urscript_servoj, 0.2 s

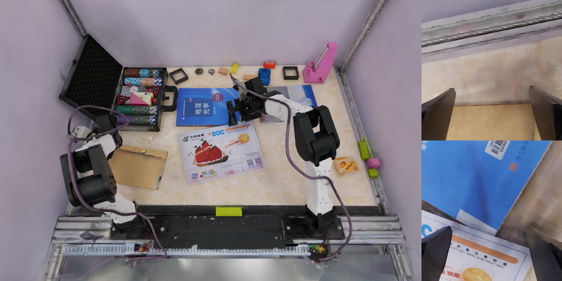R joints 23 124 90 -24 -14 3, 447 -73 29, 37 42 -83, 44 -86 -24, 88. L joints 18 91 45 -16 -41 -51, 281 495 37, 13 73 -67, 98 -18 -1, 88. Camera -158 27 953, 48 2 -88, 0 -100 -2
servoj([0.4024, 2.1565, 1.5747, -0.4186, -0.2415, 0.0582]) # right
rq_move(0) # right
servoj([0.3100, 1.5900, 0.7885, -0.2800, -0.7135, -0.8936]) # left
rq_move(1) # left

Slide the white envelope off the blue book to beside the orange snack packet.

servoj([0.3703, 2.0291, 1.3685, -0.3898, -0.2336, 0.0578]) # right
rq_move(0) # left
